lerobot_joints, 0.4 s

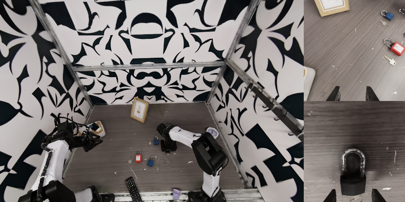R joints 33 110 71 -54 0 34, 274 -122 29, -3 -2 -100, -1 -100 2, 46. L joints 25 75 63 -62 42 68, 281 307 202, 44 -54 -72, -76 -65 2, 35. Camera -62 -17 877, 70 0 -72, -2 -100 -2
{"right_j1.pos": 33.1, "right_j2.pos": 109.6, "right_j3.pos": 71.1, "right_j4.pos": -54.3, "right_j5.pos": -0.3, "right_j6.pos": 33.9, "right_grip.pos": 48, "left_j1.pos": 24.7, "left_j2.pos": 75.2, "left_j3.pos": 63.2, "left_j4.pos": -62.0, "left_j5.pos": 41.7, "left_j6.pos": 68.4, "left_grip.pos": 37}

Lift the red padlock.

{"right_j1.pos": 37.9, "right_j2.pos": 107.6, "right_j3.pos": 80.4, "right_j4.pos": -64.1, "right_j5.pos": -0.5, "right_j6.pos": 38.7, "right_grip.pos": 62, "left_j1.pos": 24.7, "left_j2.pos": 75.2, "left_j3.pos": 63.2, "left_j4.pos": -62.0, "left_j5.pos": 41.7, "left_j6.pos": 68.4, "left_grip.pos": 37}
